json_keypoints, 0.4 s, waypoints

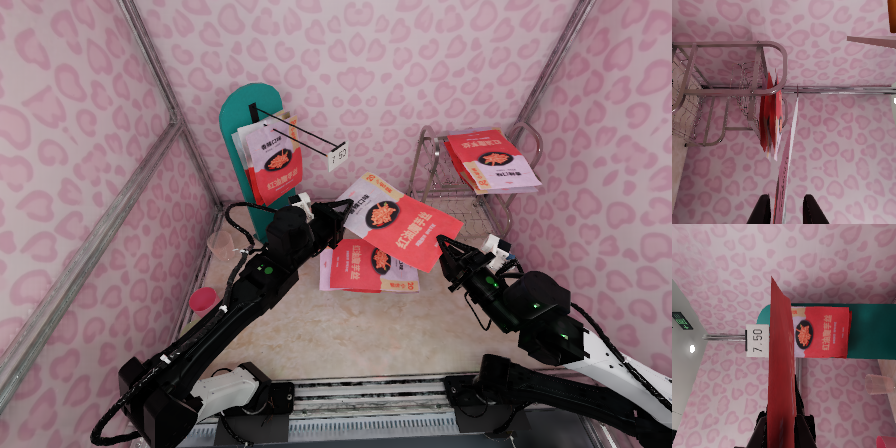R 206 -138 401, 87 48 9, 8 4 -100, 12. L 310 52 410, 74 -67 -3, 2 -1 100, 20. Camera -145 95 870, 66 -2 -75, -3 -100 0
{"right": {"points": [100.7, -194.9, 389.6, 204.3, -138.5, 417.1, 207.0, -137.1, 384.8]}, "left": {"points": [220.3, 132.4, 413.1, 310.0, 52.0, 430.0, 309.1, 52.6, 390.1]}}

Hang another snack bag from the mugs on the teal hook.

{"right": {"points": [101.3, -194.7, 388.9, 204.6, -137.2, 413.2, 206.8, -136.1, 387.0]}, "left": {"points": [220.0, 132.9, 414.9, 309.5, 52.6, 422.7, 309.2, 52.9, 402.1]}}
